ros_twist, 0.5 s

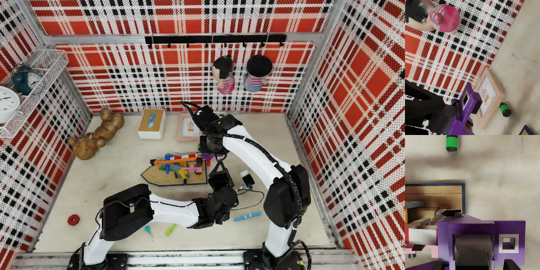R 355 -105 203, 38 4 -92, 4 -100 -2, 44. L 292 -142 173, 99 -11 -9, -13 -41 -90, 43. Camera -133 -64 879, 64 0 -77, -1 -100 -1

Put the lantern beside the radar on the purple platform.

right_twist: {linear: {x: 0.000, y: -0.001, z: 0.001}, angular: {x: 0.00, y: 0.01, z: 0.00}}
right_gripper: {position: 0.044}
left_twist: {linear: {x: 0.000, y: 0.000, z: 0.000}, angular: {x: 0.00, y: 0.00, z: 0.00}}
left_gripper: {position: 0.042}
